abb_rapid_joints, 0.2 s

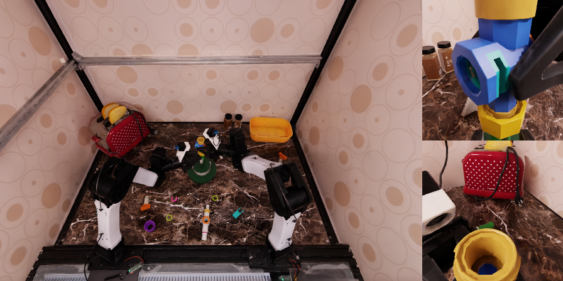R joints 26 105 62 23 -45 -14, 415 -17 188, 37 90 -23, 92 -38 -1, 31. L joints -25 118 51 62 41 3, 404 3 128, 42 -91 -7, -91 -42 2, 27. Camera -131 -52 878, 64 -1 -77, -1 -100 1
T_ROB_R: MoveAbsJ [26.2,104.5,62.2,23.3,-45.0,-13.9], vmax, fine, tool0;
T_ROB_R: g_MoveTo 30.8;
T_ROB_L: MoveAbsJ [-24.8,118.0,50.7,61.5,41.1,2.7], vmax, fine, tool0;
T_ROB_L: g_MoveTo 27.4;

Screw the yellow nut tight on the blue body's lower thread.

T_ROB_R: MoveAbsJ [26.9,103.1,61.6,22.5,-48.0,-13.9], vmax, fine, tool0;
T_ROB_R: g_MoveTo 20.5;
T_ROB_L: MoveAbsJ [-25.0,118.0,51.0,62.0,41.8,3.4], vmax, fine, tool0;
T_ROB_L: g_MoveTo 26.3;
